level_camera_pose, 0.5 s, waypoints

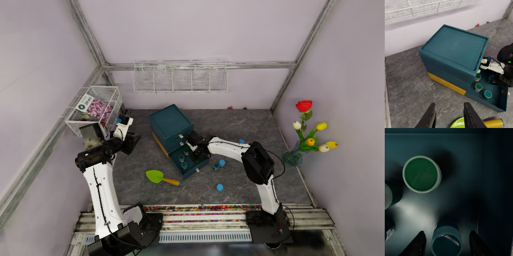R 30 848 456, -16 96 24, 81 -1 58, 48. L -245 560 402, 40 51 76, 89 -1 -46, 34. Camera 891, 1 78 62, 100 -1 0
R507712364484596524581499558048 L439640350540551576589499454034

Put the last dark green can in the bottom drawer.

R515689359471594519554500584054 L439640351540551576589499454034
